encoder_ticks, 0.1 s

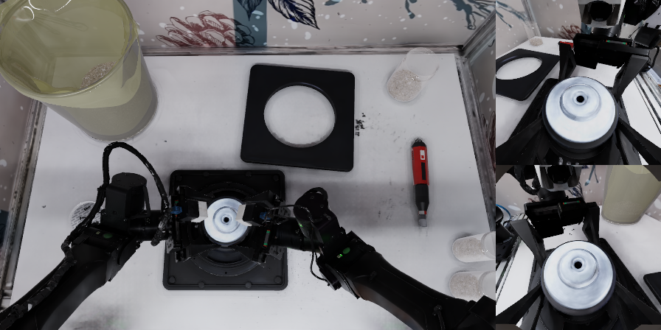R joints 39 95 38 25 -34 -16, 259 26 113, 20 88 -42, 97 -24 -5, 93. L joints -14 87 35 1 59 43, 262 86 114, 10 -91 -41, -99 -14 7, 93. Camera 147 2 848, 31 1 -95, 0 -100 -1
2492,3125,2480,2336,1665,1870,93,1884,3038,2451,2055,2723,2532,93

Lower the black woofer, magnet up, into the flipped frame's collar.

2496,3138,2489,2434,1645,1860,52,1892,3021,2437,2147,2792,2532,53
